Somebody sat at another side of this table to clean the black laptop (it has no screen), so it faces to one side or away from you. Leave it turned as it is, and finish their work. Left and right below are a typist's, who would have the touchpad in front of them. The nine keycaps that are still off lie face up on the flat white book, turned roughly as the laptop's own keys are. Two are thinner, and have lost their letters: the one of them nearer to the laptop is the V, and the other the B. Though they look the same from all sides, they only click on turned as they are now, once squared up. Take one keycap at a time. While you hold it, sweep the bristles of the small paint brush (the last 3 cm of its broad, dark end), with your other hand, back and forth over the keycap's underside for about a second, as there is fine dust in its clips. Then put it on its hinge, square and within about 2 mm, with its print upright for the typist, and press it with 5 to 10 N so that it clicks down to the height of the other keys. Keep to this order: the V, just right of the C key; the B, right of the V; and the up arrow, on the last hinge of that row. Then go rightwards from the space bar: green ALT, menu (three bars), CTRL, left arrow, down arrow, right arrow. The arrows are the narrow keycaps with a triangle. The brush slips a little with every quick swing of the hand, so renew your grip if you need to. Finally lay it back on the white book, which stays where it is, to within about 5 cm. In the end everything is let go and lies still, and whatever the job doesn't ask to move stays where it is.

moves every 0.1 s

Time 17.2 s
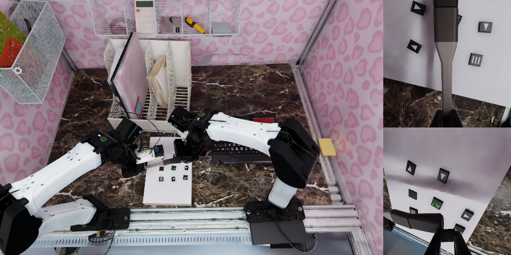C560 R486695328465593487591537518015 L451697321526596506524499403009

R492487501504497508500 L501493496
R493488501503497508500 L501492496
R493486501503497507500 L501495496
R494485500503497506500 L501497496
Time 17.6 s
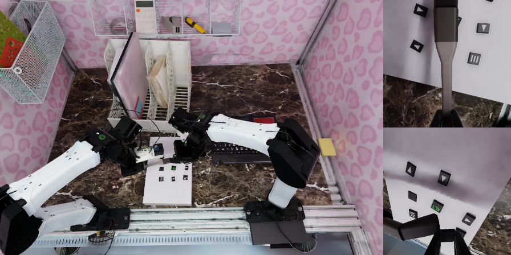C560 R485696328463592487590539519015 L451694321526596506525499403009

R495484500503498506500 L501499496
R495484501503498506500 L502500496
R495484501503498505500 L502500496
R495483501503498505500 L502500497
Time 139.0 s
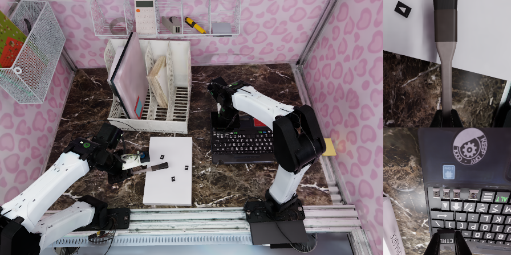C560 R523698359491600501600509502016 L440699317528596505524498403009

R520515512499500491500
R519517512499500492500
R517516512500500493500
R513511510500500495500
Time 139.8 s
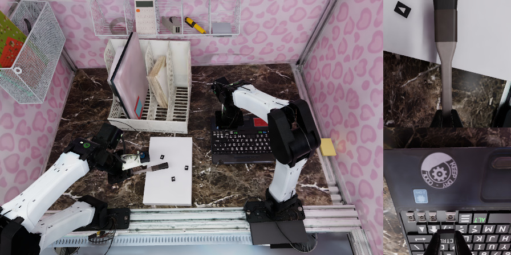C560 R529704364500600502600500500016 L440699317528596505524498403009

R506515501499500496500
R505516499498500497500
R506517496497500497500
R506517495496500497500
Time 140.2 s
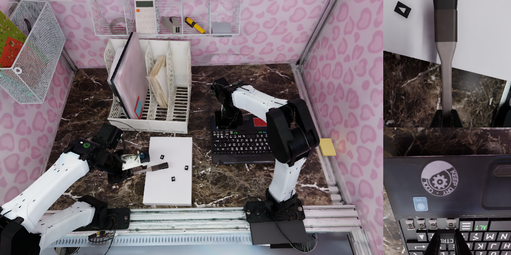C560 R529705365500600504600500500016 L440699317528596505524498403009

R506515495496500497500
R505513495496500497500
R505511495497500497500
R506510494497500497500
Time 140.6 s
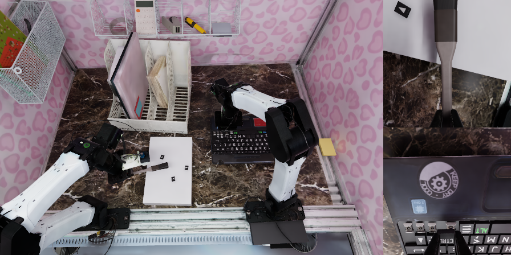C560 R529706365500600504600500500016 L440699317528596505524498403009

R506510494497500497500
R506510494496500497500
R504509495497500498500
R503506496
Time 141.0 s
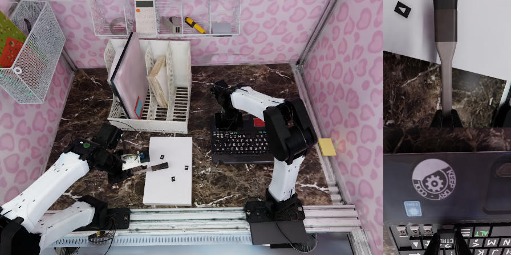C560 R530708364502600502600498500016 L440699317528596505524498403009

R502502497
hold
hold
hold
R500500500500500500514
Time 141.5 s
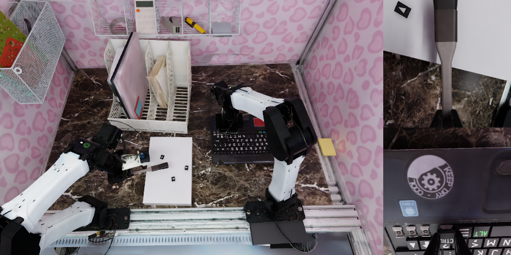C560 R531709364503600501600497500017 L440699317528596505524498403009

R500500500500500500509
R500500500500500500505
hold
hold
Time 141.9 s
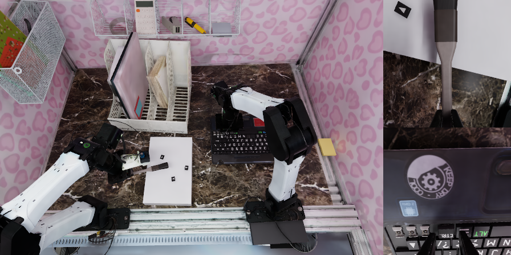C560 R531709364503600501600497500025 L440699317528596505524498403009

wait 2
R500491501
R499481503
R499480503500500500475
R498481505501499501475
R499488502501499500491
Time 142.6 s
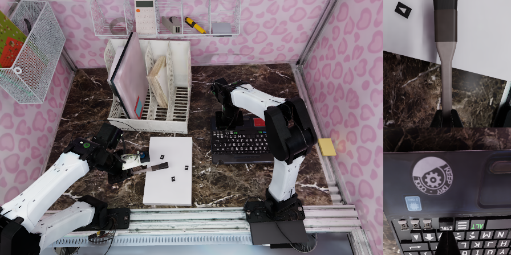C560 R531706364503600500600497500000 L440699317528596505524498403009

R500491500
R498499502
R498507503
R498511503
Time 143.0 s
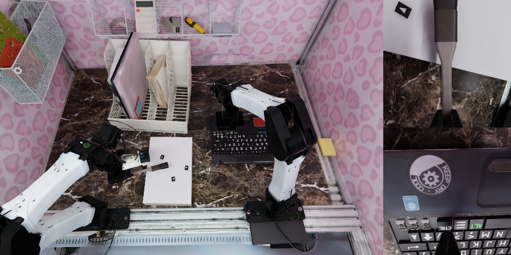C560 R531707364503600500600497500000 L440699317528596505524498403009

R498514502
R497513503
R497511504
R497516503
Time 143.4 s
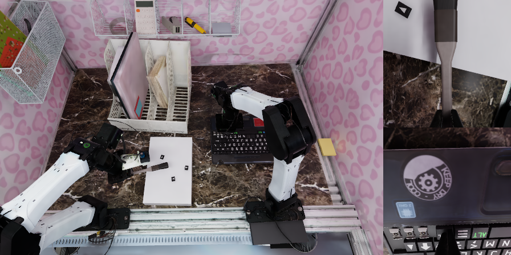C560 R531709364503600500600497500000 L440699317528596505524498403009

R498521502
R498526501
R498525501
R498525501
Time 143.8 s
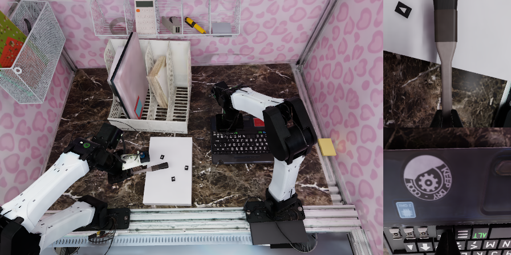C560 R531709364503600501600497500000 L440699317528596505524498403009

R498514501
R498504501
R498504501
R498504501
R498505502
R498505502
R497505503
R497505503
R498504502
R499504501
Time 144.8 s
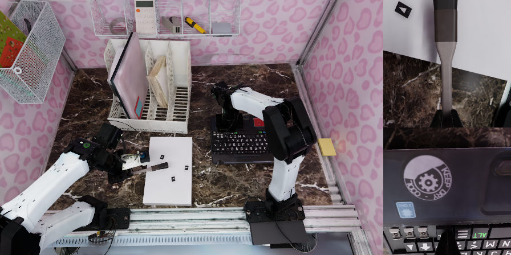C560 R531709364503600501600497500000 L440699317528596505524498403009

R499504502
R499504501
R499504501
R498504501
R498504501
R499493501
R499481502
R492469496500501501526
R485459490500502501526
R478461478500503501518
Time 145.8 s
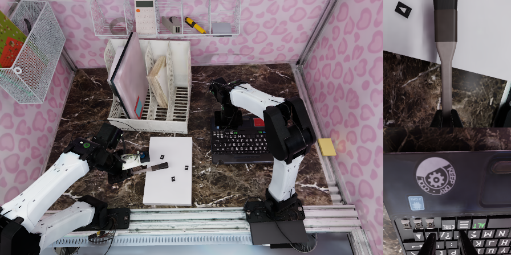C560 R529704364504600500600496500025 L440699317528596505524498403009

R471464469500504502500
R469467465501505502500
R478473475501506502500
R478477476501507503500
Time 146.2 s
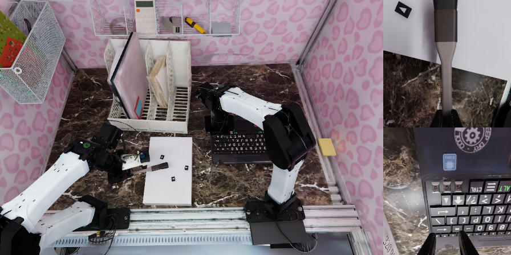C560 R520699355505600499600495500025 L440699317528596505524498403009

R475479475502508503500
R468479469502507504500
R474480475502506504500
R476482476501507504500
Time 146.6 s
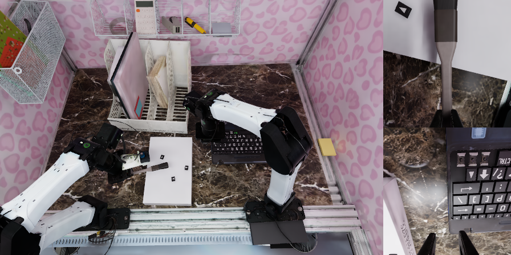C560 R512698347505600499600495498025 L440699317528596505524498403009

R474484475501508504500
R468485470501508504500
R473485475501506504500
R474489476501507504500
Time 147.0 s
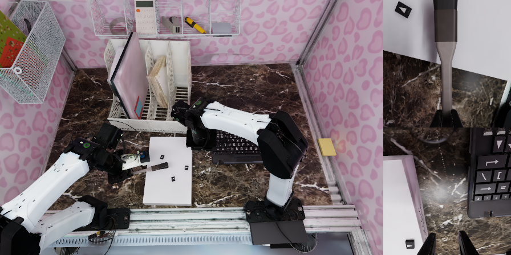C560 R504697339504600499600496495025 L440699317528596505524498403009

R474493475500508504500
R471495472500508504500
R473496476500506503500
R476499481500506503500
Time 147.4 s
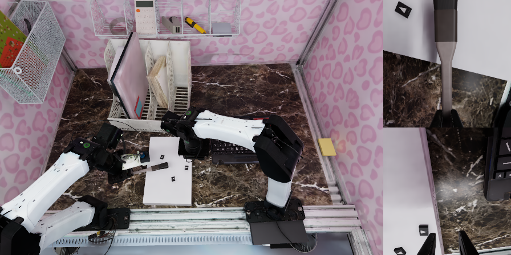C560 R497698331504600499600496492025 L440699317528596505524498403009

R480501486500506503500
R481501486500505504500
R482501487500505504500
R485500489500504503500
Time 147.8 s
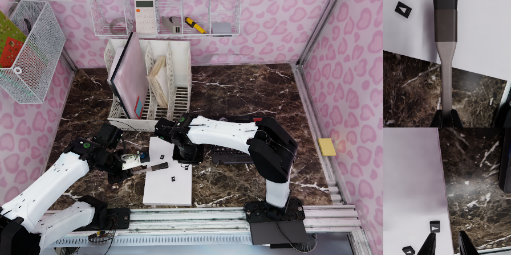C560 R493700328503600500599497489025 L440699317528596505524498403009

R488499491499504503500
R491500493499503502500
R492501494499503503500
R492502493500503503500
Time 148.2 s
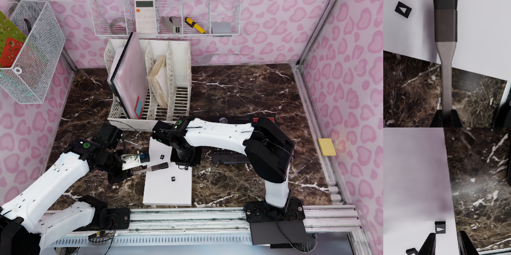C560 R491702327502600500599498487025 L440699317528596505524498403009

R492504492499502502500
R495504492
R497502493
R499500494
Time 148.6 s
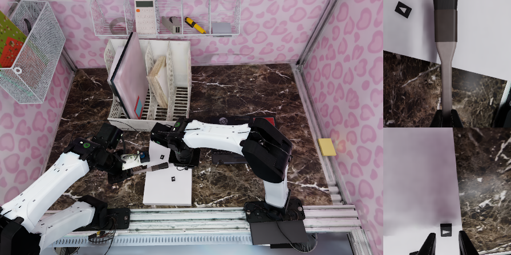C560 R489703327502600500599498486025 L440699317528596505524498403009

R499498494
R500498493
R500498493
R500498494
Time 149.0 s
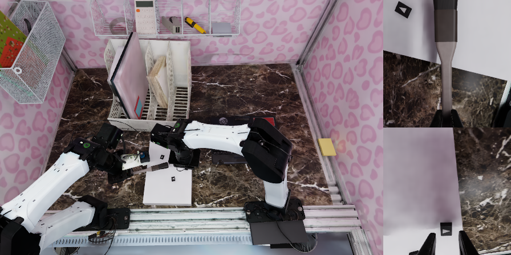C560 R489704326502600500599498486025 L440699317528596505524498403009

R500497496
R500497498
R500497499
R500497500
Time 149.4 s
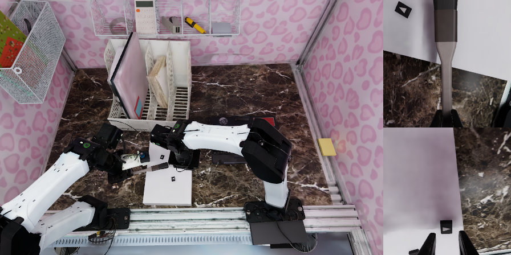C560 R489704325502600499599498485025 L440699317528596505524498403009

R500496500
R500496500
R501497500
R500497500
R500497500
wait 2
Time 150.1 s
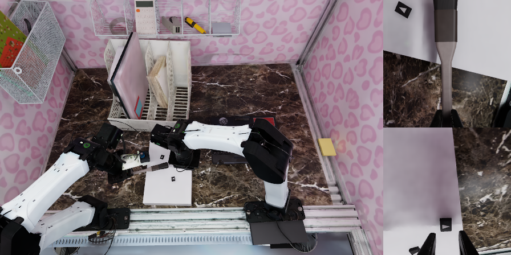C560 R489703325501600499599498485025 L440699317528596505524498403009

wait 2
R499503501
R499506501
R499509501
R499511501
R499512502
R498513502
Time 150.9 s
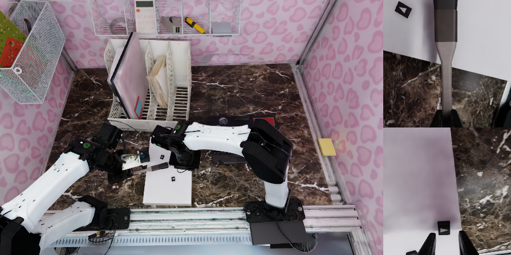C560 R490705325501600499599498485025 L440699317528596505524498403009

R498513502
R498511502
R498509502
R498508502
